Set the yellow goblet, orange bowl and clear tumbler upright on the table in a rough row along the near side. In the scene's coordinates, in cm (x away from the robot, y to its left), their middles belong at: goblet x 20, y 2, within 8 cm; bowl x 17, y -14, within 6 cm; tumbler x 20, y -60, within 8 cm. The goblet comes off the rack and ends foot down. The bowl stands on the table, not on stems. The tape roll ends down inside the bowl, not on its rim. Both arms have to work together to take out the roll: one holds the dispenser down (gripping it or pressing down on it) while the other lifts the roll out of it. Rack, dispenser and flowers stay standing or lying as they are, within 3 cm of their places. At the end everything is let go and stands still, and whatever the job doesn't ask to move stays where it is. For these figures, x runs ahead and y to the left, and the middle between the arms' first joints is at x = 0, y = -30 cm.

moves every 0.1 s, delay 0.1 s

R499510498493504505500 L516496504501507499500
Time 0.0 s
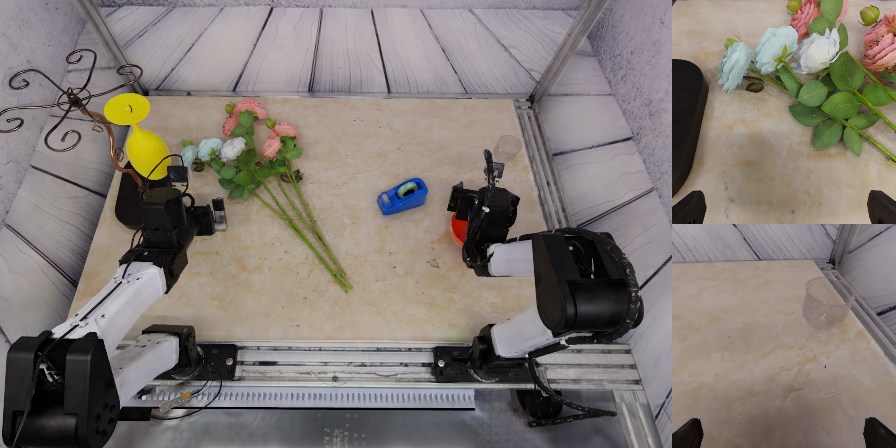C563 R586694371528539588596491474095 L423687358498557582600499503095

R498519495486507510500 L533491507502514499500
R494517498482511514500 L553486512504522498500
R490509502482513517500 L566480517505527498500
R487504503481516519500 L575478520507530498500
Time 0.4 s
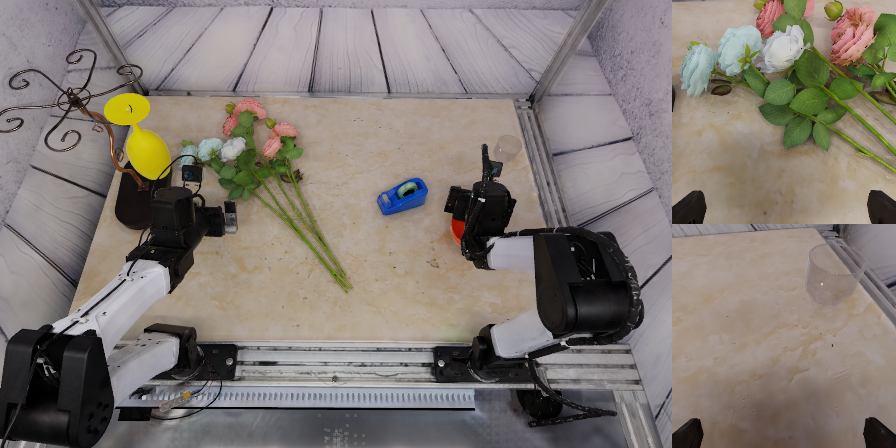C563 R583698372527554580595498469095 L436687359513558581599498486095

R486504500479518520500 L580478520508532498500
R483506495476520521500 L583483518508532497500
R481509490473521521500 L584485516507532497500
R477513485470522522500 L585489514508532497500
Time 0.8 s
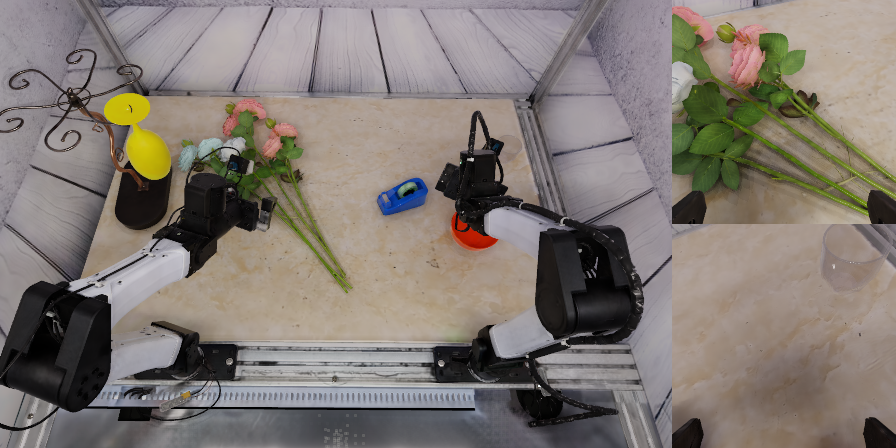C563 R577694378524570567588512455095 L461686363539556573589496455095

R474512481468523522500 L586491513508532496500
R470509479468523523500 L585496510508532496500
R468506477467524522500 L585500508508532496500
R466504473467524522500 L583504505508531495500
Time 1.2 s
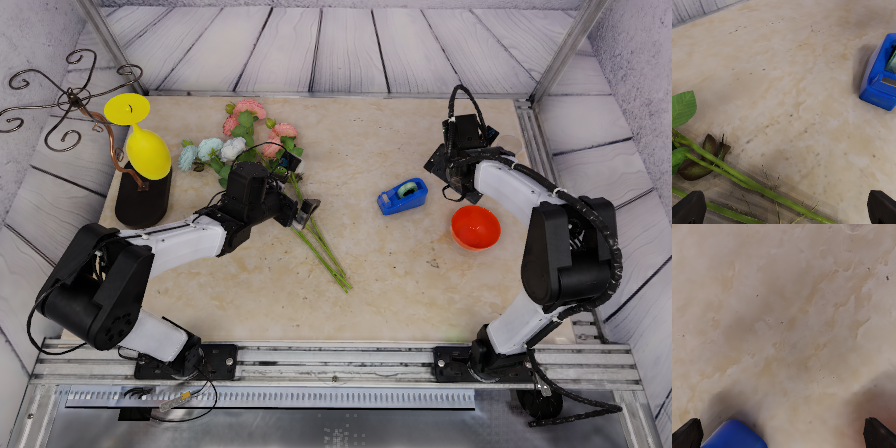C563 R568693379517588544574518435095 L487689366561554557570496429095

R465502471466524521500 L582507503507530495500
R463500470466524520500 L575509501507528495500
R462497471466524519500 L570510500506526495500
R464496474469522517500 L556508500506520495500
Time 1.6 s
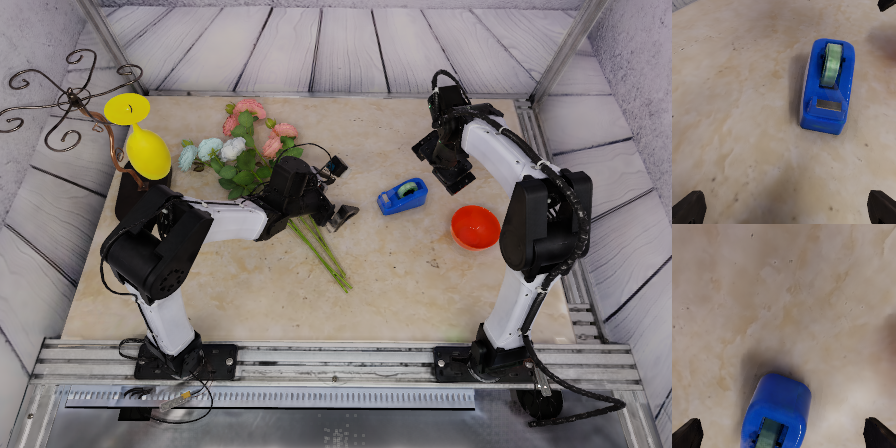C563 R556690380502598519554515417095 L511696366576552540548496413095

R467496477471520515500 L546508500505516496500
R475497481476516511500 L529502500504511496500
R480499486481512508500 L517497501503507497500
R488501484486507505500 L509494501503504497500
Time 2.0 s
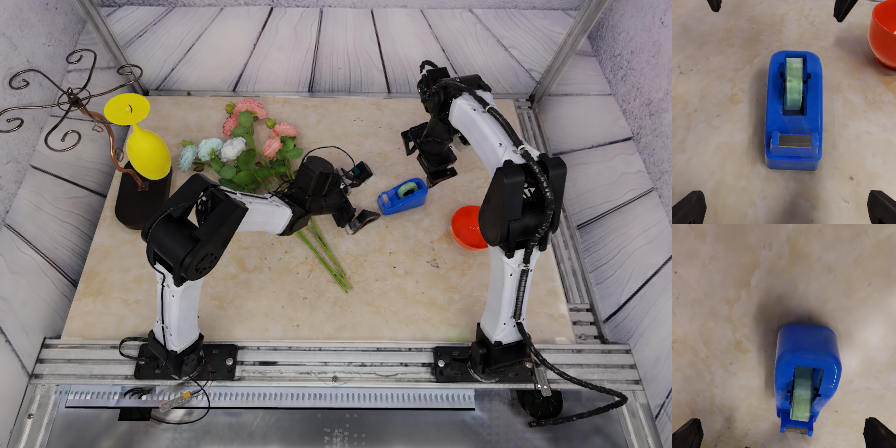C563 R548688380489599503538508408095 L521700366581549531538496408095

R494501484489504502500 L507494501503503498500
R497502484491502500500 L506495501503503498500
R499502487492501499500 L506496501502503498500
R499502490494501499500 L505497501502502498500
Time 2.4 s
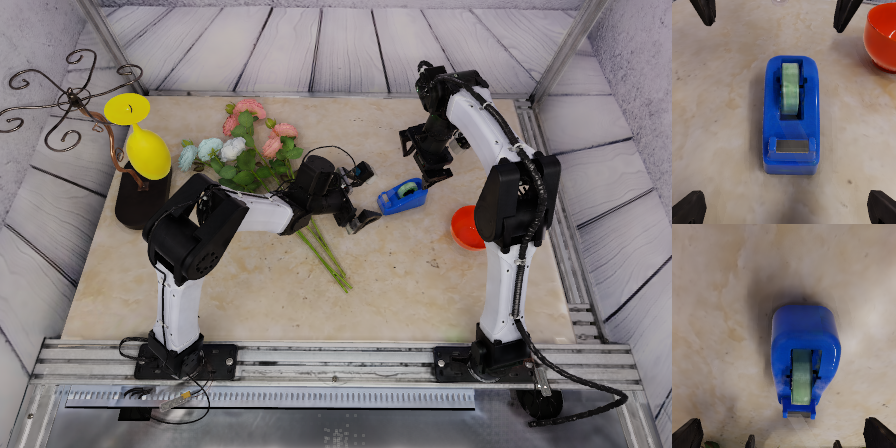C563 R546688379486599499535504407095 L521698366582548531537497407095

R499502491494500499500 L504499500
R500503491495500499500
R500502493496500499500
R500501496
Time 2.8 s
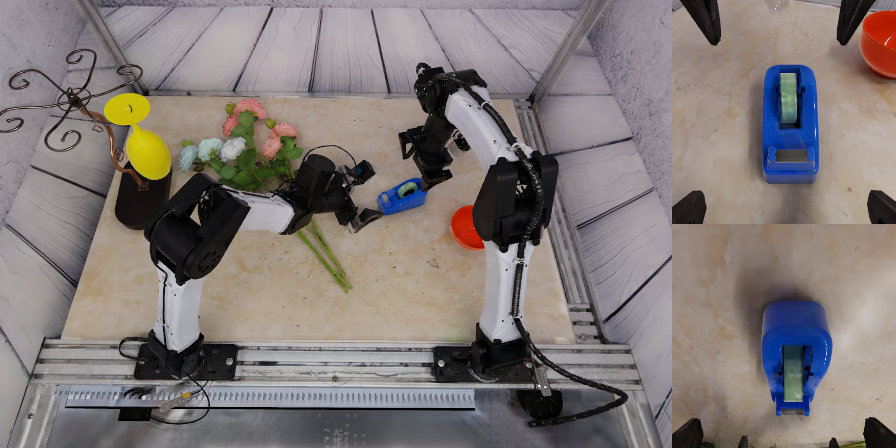C563 R546689377486599495535500406095 L522698367583546531536498407095

hold
hold
hold
hold
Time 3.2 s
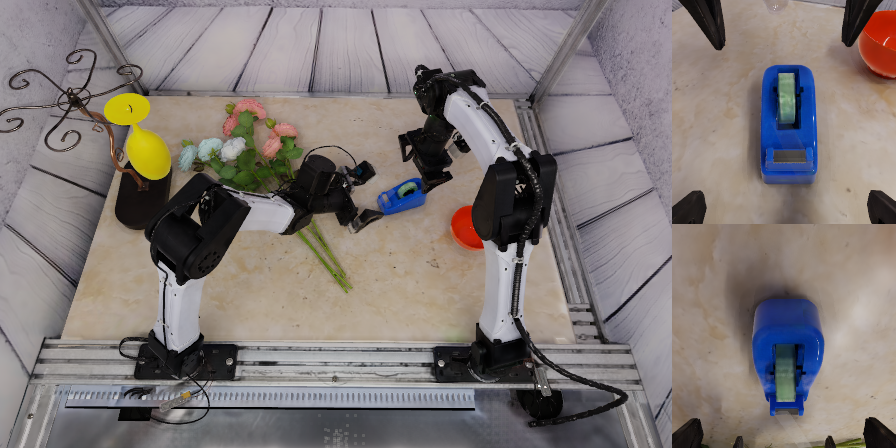C563 R546689376487599494535499406095 L522698366583546531535498407095

hold
R499507503502500500460 L508507504
R498515505503499500460 L516514507
R498521503502499500460 L522519509
R498523501502499500480 L522520509
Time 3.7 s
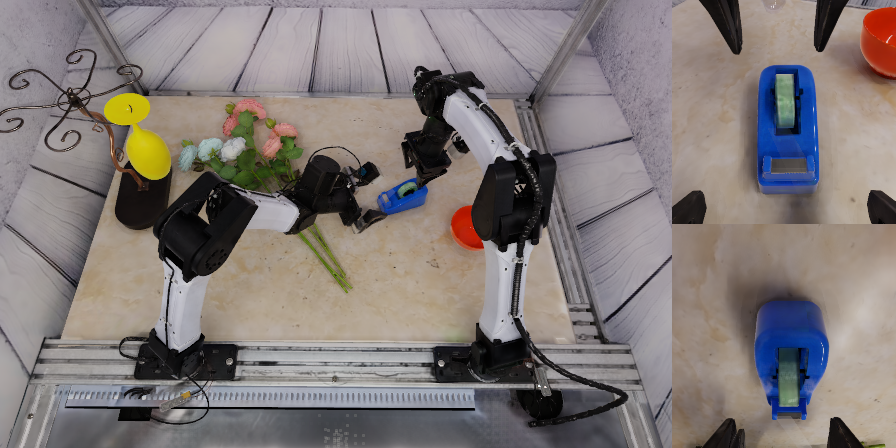C563 R546691376487599494535499406051 L526701367584547529534498406095

R498519501502500500490 L519515510
R498516501 L517510511
R499512501 L514506511500497500485
R499511500501500500500 L513505510500497500485
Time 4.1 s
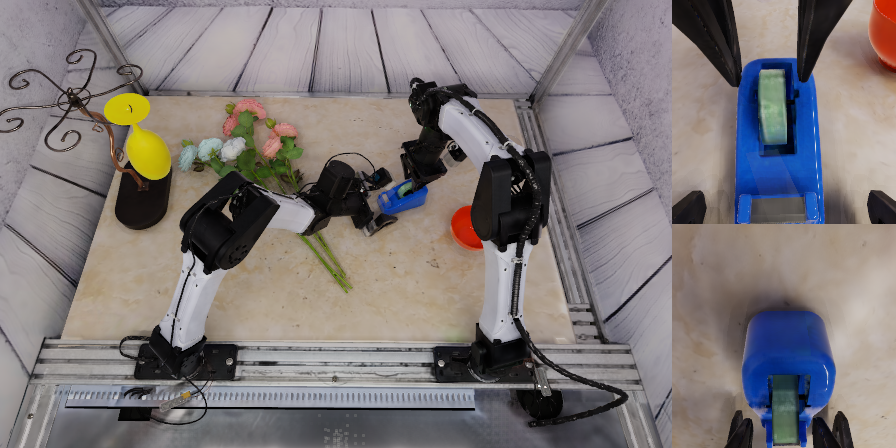C563 R545698376487599493536498407037 L534707369584547528532499405088

R500506500 L508503508499497500492
R500502501 L502504505499497500500
R500502500 L498504503498497501500
R500502499 L497503503498497501500
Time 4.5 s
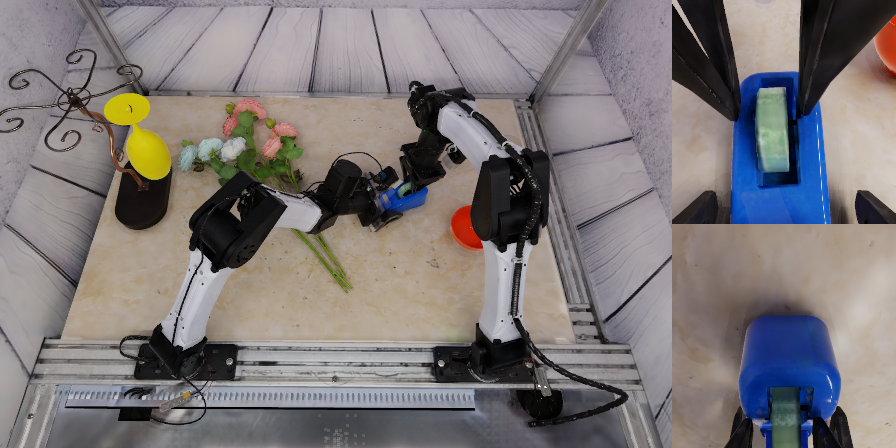C563 R545699376487599493535498407037 L536707370584546528532499405080

R500502499 L497503503498497501460
R500503499 L497503503498497501460
L497503503498497501460
L498503502498498501460
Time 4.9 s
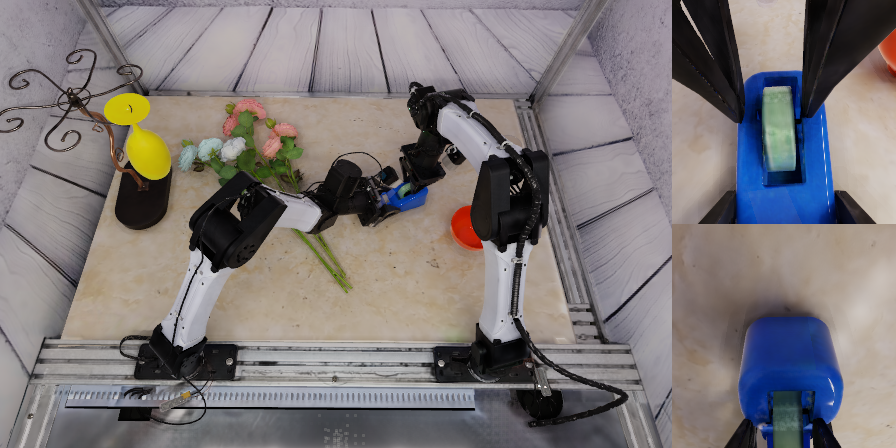C563 R545699376487599493535498407037 L536708370584546529533499406054

L498503501498498501460
L498502501498499500460
R500500500501500500464 L498502501
R500500500500500500464 L499502501
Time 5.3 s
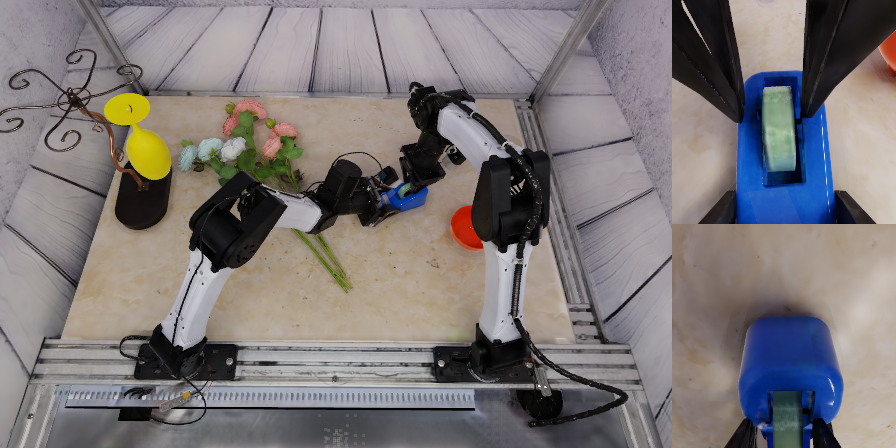C563 R545699375487599493535498406026 L536708370584546529533499406054

R499500503501499500485 L499502499
R500500501500499500487 L499502499
R500500501500499500487 L499503499
R500500501500500500487 L499502499
R501494498499500500490 L499503499
R502488495498500499490 L499502499
R502479494497500499490 L500502499
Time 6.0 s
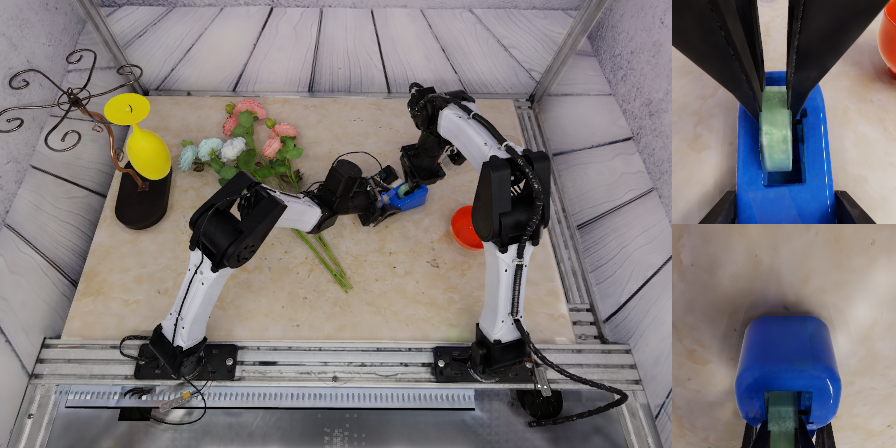C563 R545699375487599494535499406014 L536707370584546529534498406054

R502471493497500499490 L500503499
R501467498499500500490 L499502499
R500467500500500500490 L499502500
R500476500 L499503499
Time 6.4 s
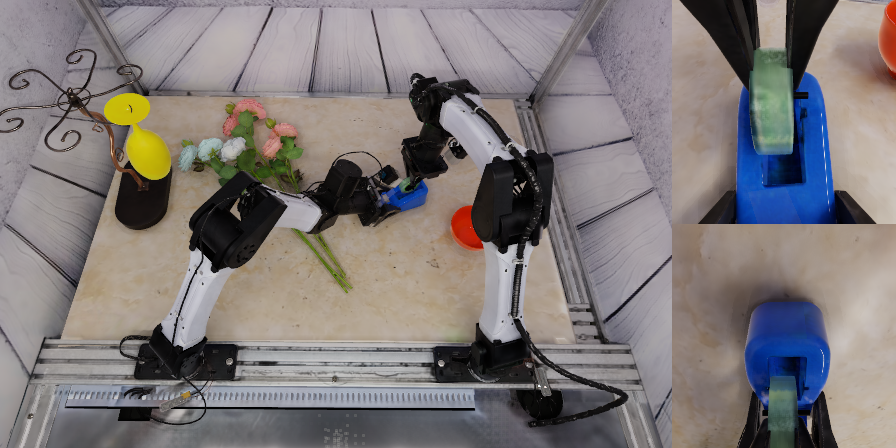C563 R545691376487599494535499406014 L536707370584546529534498406054

R501486499 L500502499
R502496494 L500502499
R502499494 L499502499
R502499496 L499502499
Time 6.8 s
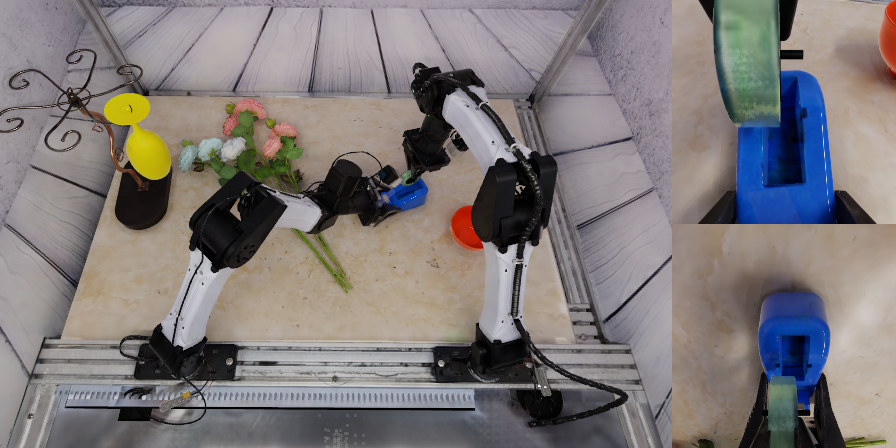C563 R544688376486599496535501406014 L536707370584546529534498406054

R502499497 L499502499
R501499498 L500502499
L499502499
L499502500
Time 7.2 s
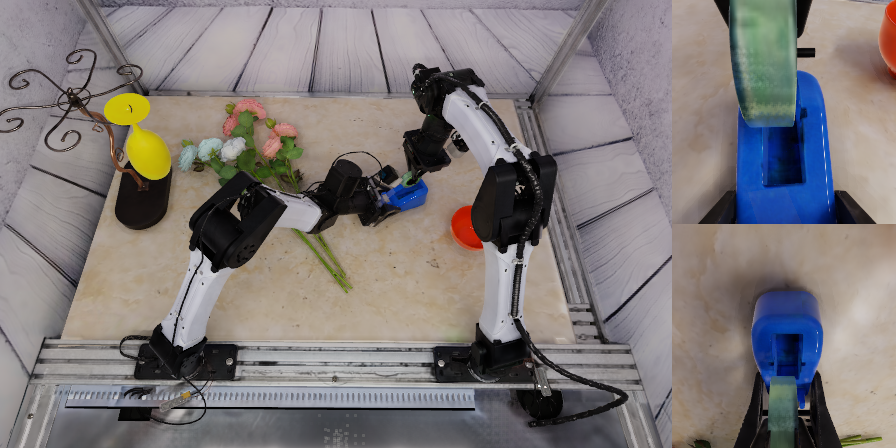C563 R545687376487599494535499406014 L536707370584546529534498406054

L499502500
L500502499
hold
L500502500
R505496497502490499490 L499502500500500501540
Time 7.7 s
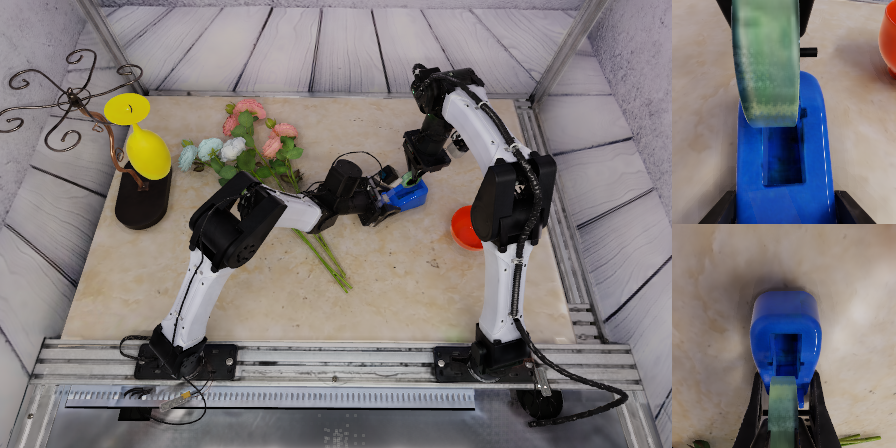C563 R545688375487599494535499406014 L536707370584546529534498406054

R509493494503480498490 L499502500500500501540
R515490489505471497490 L500501499500500501534
R519486484505467496490 L503491501502500498500
R522482481507463496490 L494481499503499498500
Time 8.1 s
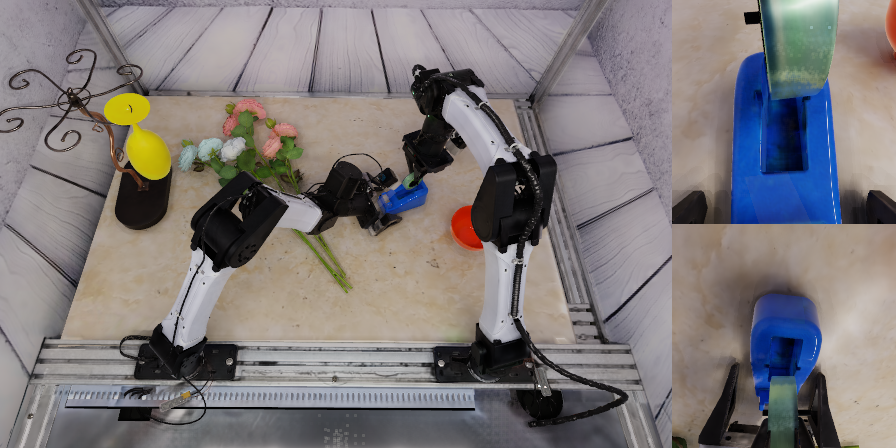C563 R547688373490599491555498416014 L535710370582549529534497406094

R523477483509461497490 L485471498503499497500
R525479484509460496490 L473457495506496496500
R526483487509460496490 L464443497510493494500
R526488488508460496490 L455430500514489492500
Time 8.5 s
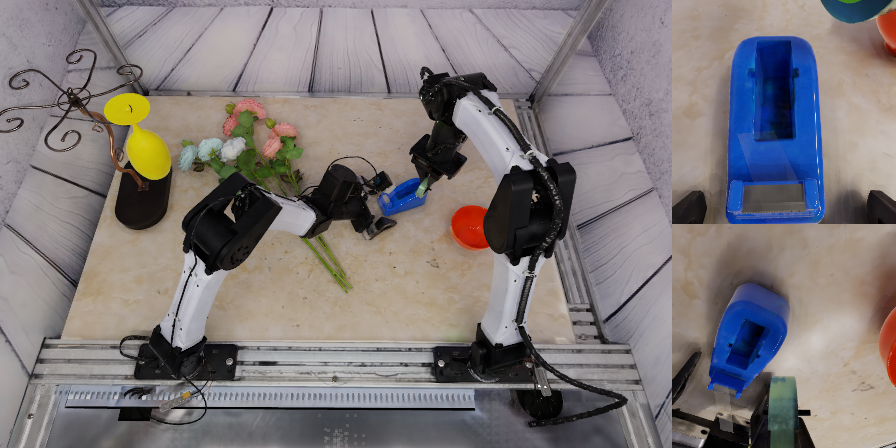C563 R552683367495600494581500442014 L528709366580552530537497407094

R525490488508460496490 L450420503519488490500
R524491489508459495490 L444419503521486489500
R523491489508459495490 L440422503522485489500
R523491490508459495490 L436428501523485489500
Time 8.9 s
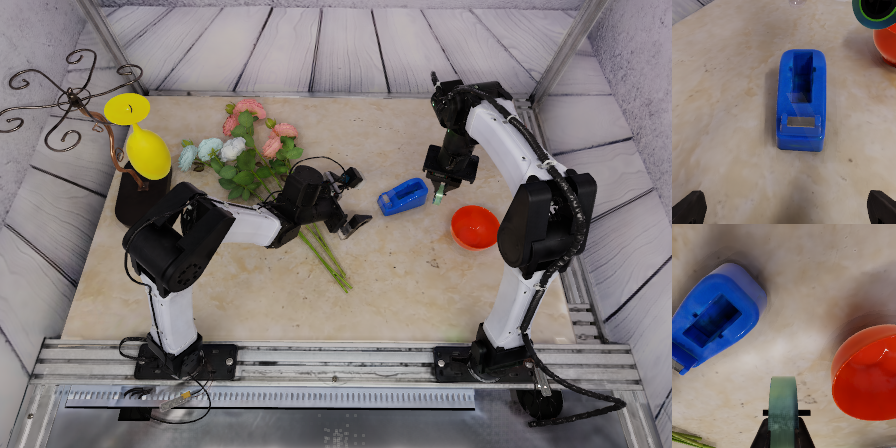C563 R559683361501600495597498477014 L509693363577544546549505413094

R523493491508459496490 L435432500523484489500
R523494491508459495490 L433434498524484489500
R522495491508459495490 L433434497524484489500
R521495491508459495490 L432434494525483489500
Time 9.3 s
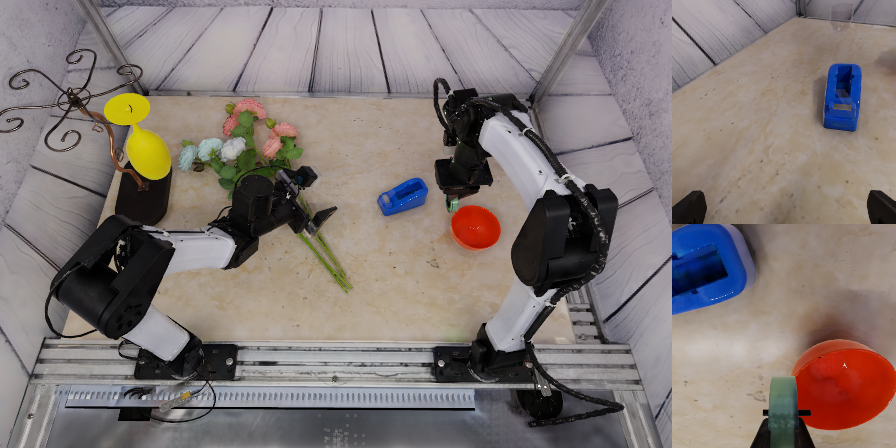C563 R565682356506600499599495515014 L486680361570532564564514424094

R520494492508459495490 L432435492526482490500
R520495492508459495490 L431439488527482490500
R519496492507459495490 L430442486527481490500
R518497492507460494490 L429446484526480491500
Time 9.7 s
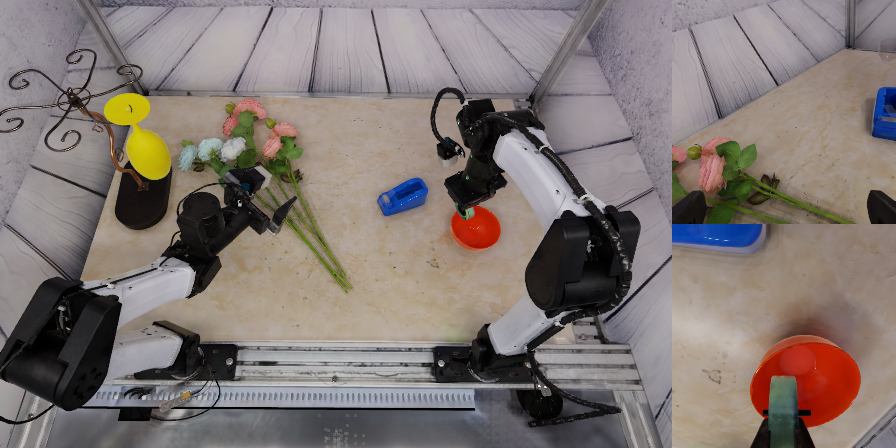C563 R570682352508600505588491547014 L466669359558515580577520440094

R518498492507460494490 L430447482526479491500
R516500492507465495490 L429449481526478491500
R515501492506469496490 L428452481525477491500
R511501493505476497490 L428459483522476491500
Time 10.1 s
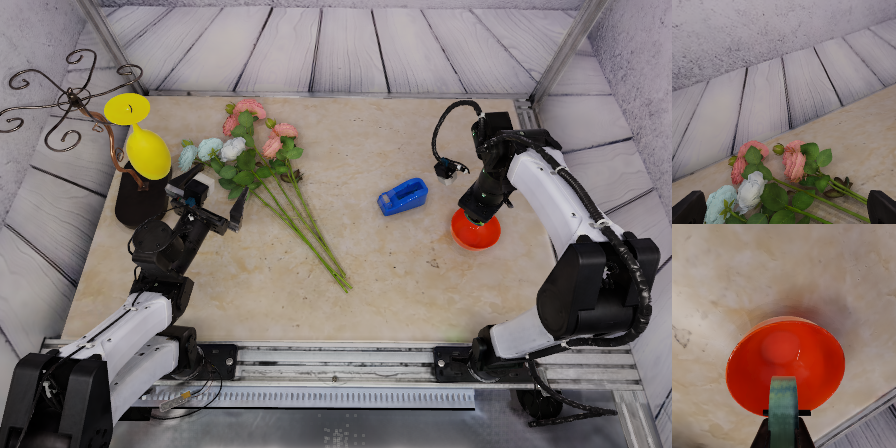C563 R576683347510599511563485577014 L438658355530492595593524472094

R509502494505482497490 L429463485520476492500
R505501497505489498490 L436477490514479493500
R504499500504494499490 L443489495510481493500
R502498502504497500490 L459502500504487494500
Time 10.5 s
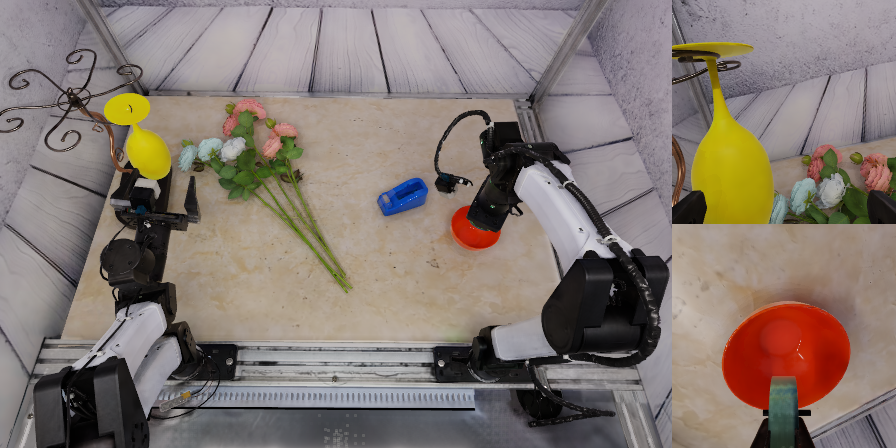C563 R578684345511599513551484585014 L414655354501483599598518502094

R502498502504498501490 L470509502501491494500
R502498502504499501490 L485497498504496497500
R502498501504500501490 L493484495508498500500
R501498501503500501490 L499478494510500502500
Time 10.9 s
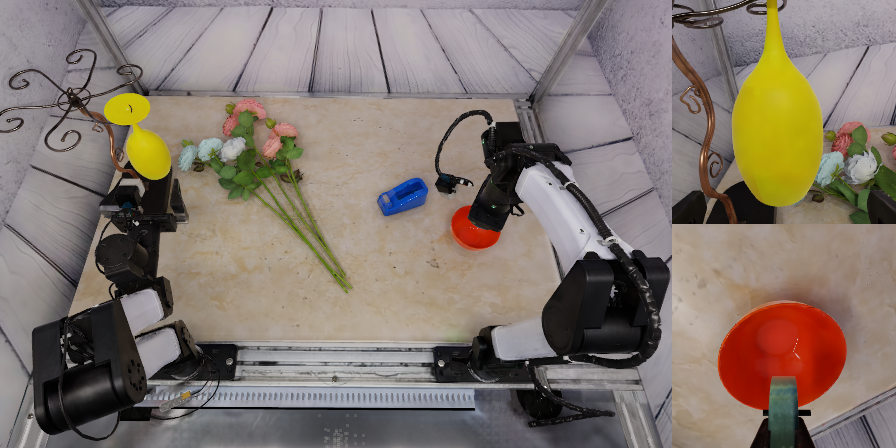C563 R578684345511598514549482585014 L406663356493492599599513508094

L500479494509500502500
L501481495508500501500
L501483495508500501500
L501484495507500501500
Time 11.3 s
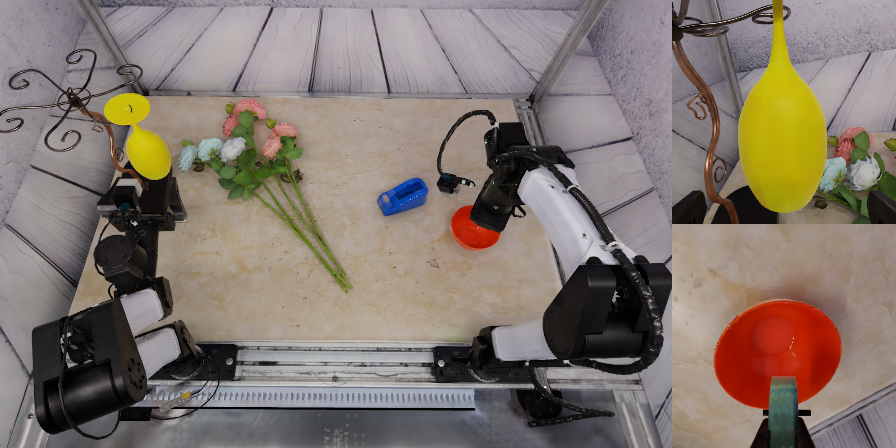C563 R579683345511598516549481585014 L406661356493488599599513509094

L501488496505500501500
L500493498
hold
L500503500
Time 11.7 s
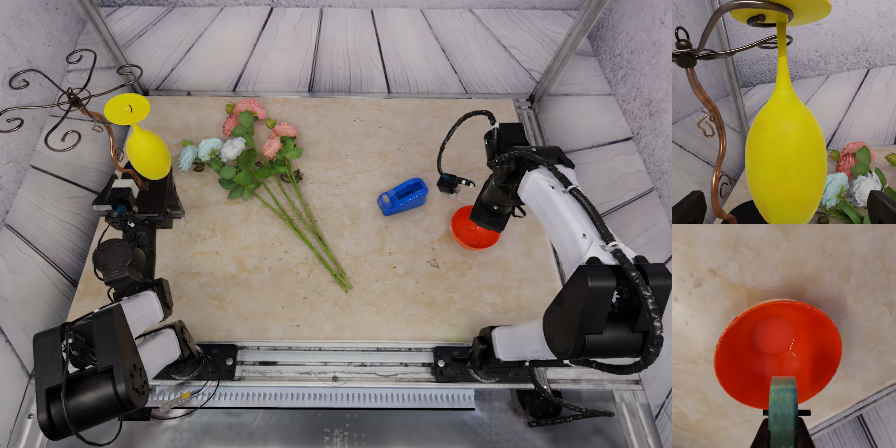C563 R579683345511598516549481585014 L406657355492482598599513510094

L500503501
L500503501
L500503501
L500503501
L500503501
L500502501
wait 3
R498510506502499500490 L498503511498501499500
R497520511504498500490 L496506522496502499500
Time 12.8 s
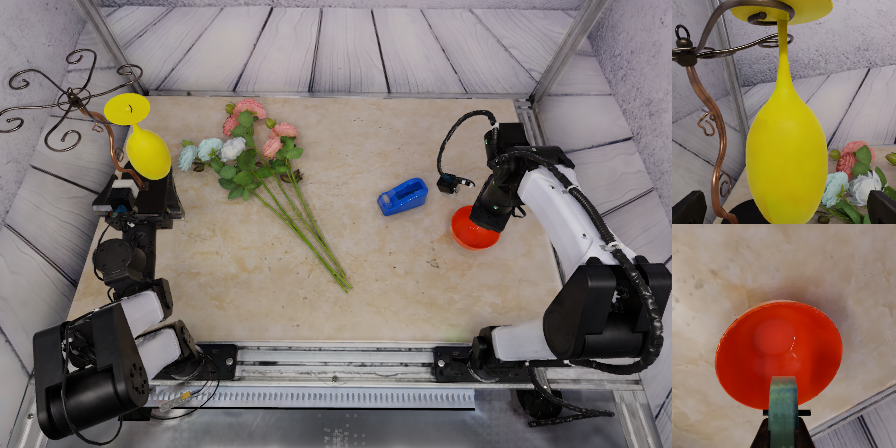C563 R578684345510598516549481585014 L406658355492483598599513510094

R497528511503498500490 L495503531496502499500
R497529511502497500490 L496495532498503500500
R497526512 L498489528501503501500
R498525510 L499494526500503500500
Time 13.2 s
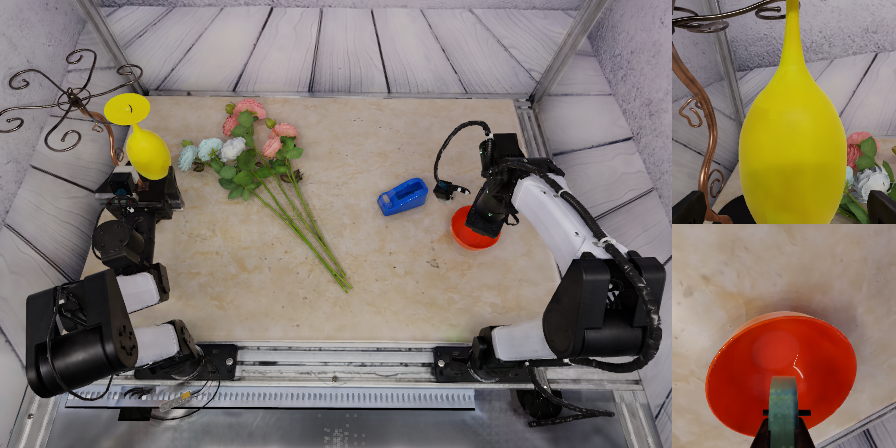C563 R578691346510598517549480585014 L403661363493490599599511508094

R499522509 L502498522499503500500
R499520508 L503497520500503500500
R500519506499499500490 L503495516
R501519504 L502496515
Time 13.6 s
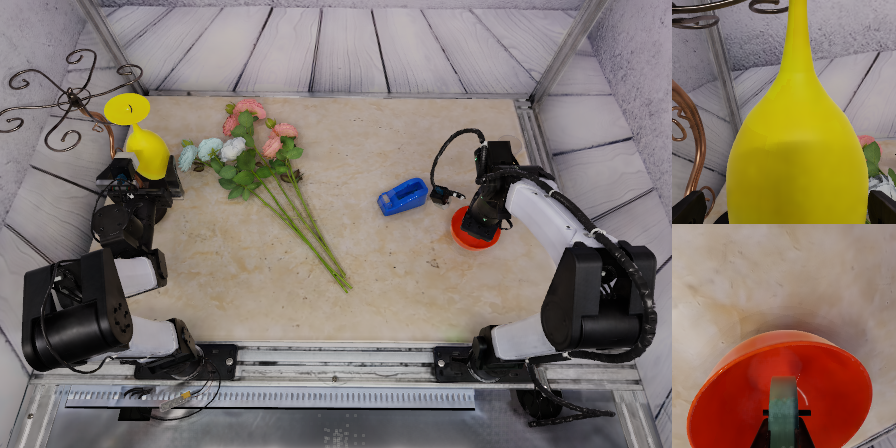C563 R578697348510598518548479585014 L403661370495492600599511506094

R501515502 L502495510
R500510501 L502493507
R499506502498499500521 L502491505503502501500
R499505502498499500521 L502491504503502501500
